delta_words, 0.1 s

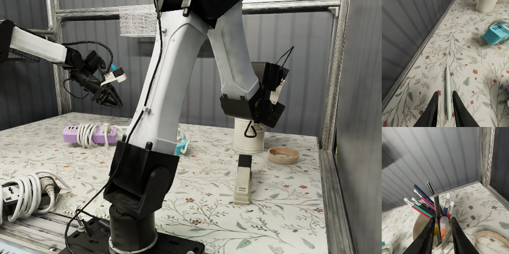R 205 164 793, 29 20 94, 86 39 -35, 26. L -270 201 1046, 75 66 9, 3 10 -99, 25. Camera 298, 0 26 96, 100 0 0

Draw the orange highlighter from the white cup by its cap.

R right 2 up 1 away 1 tipaway 0 close 5 L open 1
